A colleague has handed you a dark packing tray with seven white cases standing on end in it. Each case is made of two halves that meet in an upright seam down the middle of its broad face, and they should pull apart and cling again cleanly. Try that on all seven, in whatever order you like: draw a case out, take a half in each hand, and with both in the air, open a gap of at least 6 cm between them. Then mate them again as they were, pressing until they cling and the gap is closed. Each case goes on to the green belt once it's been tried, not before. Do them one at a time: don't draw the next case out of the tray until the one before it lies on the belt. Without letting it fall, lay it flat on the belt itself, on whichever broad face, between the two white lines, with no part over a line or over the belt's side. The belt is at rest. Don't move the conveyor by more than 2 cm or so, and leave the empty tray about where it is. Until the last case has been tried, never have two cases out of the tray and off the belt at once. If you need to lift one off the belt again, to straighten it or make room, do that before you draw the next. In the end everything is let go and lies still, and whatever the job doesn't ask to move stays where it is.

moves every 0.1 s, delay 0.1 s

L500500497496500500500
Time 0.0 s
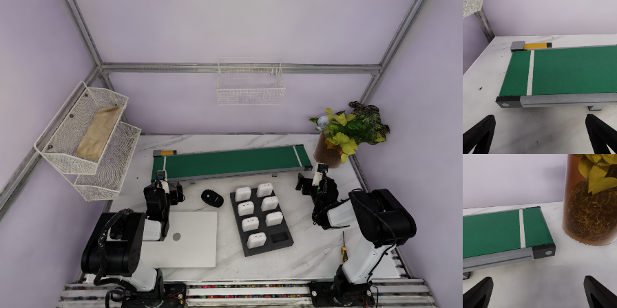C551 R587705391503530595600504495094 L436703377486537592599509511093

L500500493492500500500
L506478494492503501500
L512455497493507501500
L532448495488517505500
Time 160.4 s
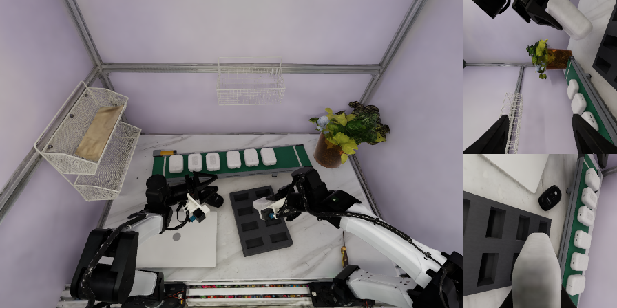C551 R533681345435565540470430565027 L489668356595501531499600500063

R459434515558479537490 L516499496500501500500
R464431513556482535490 L523500494500502500500
R471434510550485531490 L521500493500502500500
R478438508544488527490 L516500495500502500500
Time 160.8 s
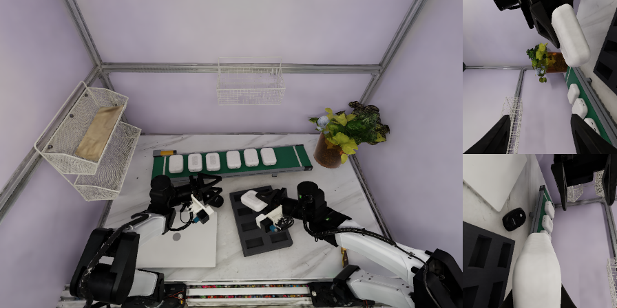C551 R524678348417534545481408534027 L494668354596501529499600500061

R486448505533492520490 L508500498
R491457504525495515490 L505500499
R496462501519497511490 L503500500
R498469501514499508490 L503500500
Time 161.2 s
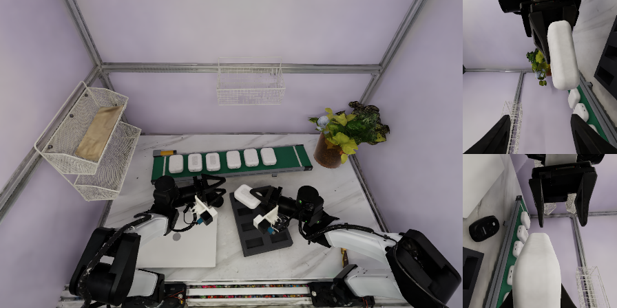C551 R519674350410513543492401513027 L496668353596501528499600500061

R500473500512500507490 L503500500
R500475501510500506490 L503500500
R501476502510500506490 L503500500
R501477502509500505490
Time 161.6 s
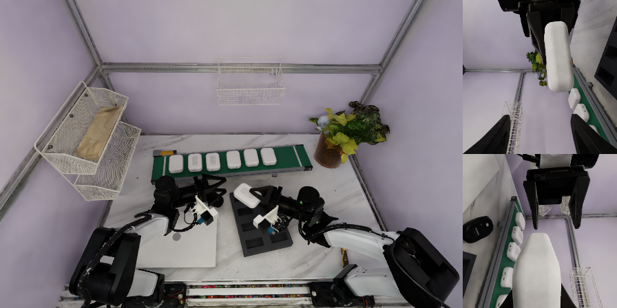C551 R519672350410509542494401509027 L497668353596501528499600500061

R500479501508500505490
R500483501506500504490
R501486501505501503490
R501490501503501502490
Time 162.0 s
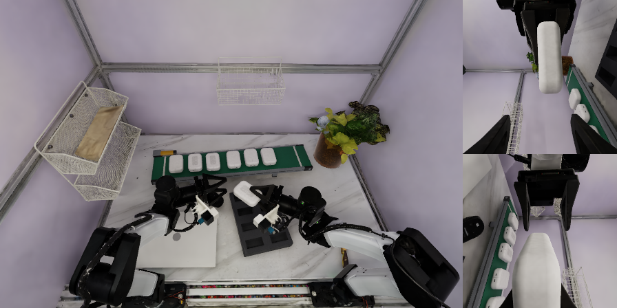C551 R519669350409504542497400504027 L497668353596501528499600500061

R501493501
R501496501
R500498502
R500499502
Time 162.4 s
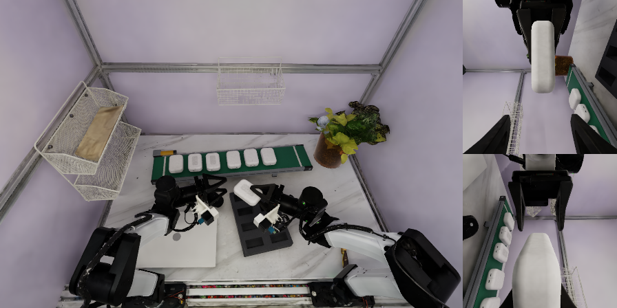C551 R519667350409502542499400502027 L497668353596501528499600500061

hold
L504501501499498500500
L509501502500497500500
L519501499500496500500
L527500496500496500500
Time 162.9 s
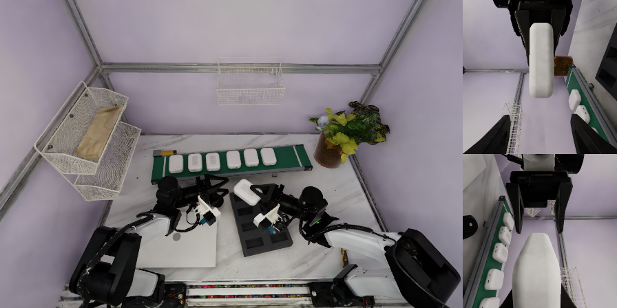C551 R519667350409502542499400502027 L500668352596501529499600500061

L529500493500497500500
L527500492500497500500
L519500494500497500491
L514500495500498500491
